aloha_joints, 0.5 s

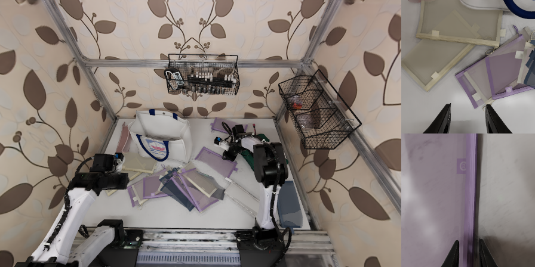R joints 8 121 81 -37 -21 -50, 419 -186 20, 15 39 -91, 87 -49 -6, 22. L joints 0 51 46 -61 0 1, 208 303 152, 41 0 -91, -2 -100 -1, 40. Camera -122 -57 896, 63 1 -78, 1 -100 -1
[-0.005, 0.896, 0.797, -1.058, 0.003, 0.014, 0.43, 0.134, 2.106, 1.411, -0.653, -0.363, -0.864, 0.23]

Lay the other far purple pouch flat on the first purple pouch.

[-0.005, 0.896, 0.797, -1.058, 0.003, 0.014, 0.42, 0.144, 2.077, 1.580, -0.826, -0.365, -0.855, 0.24]
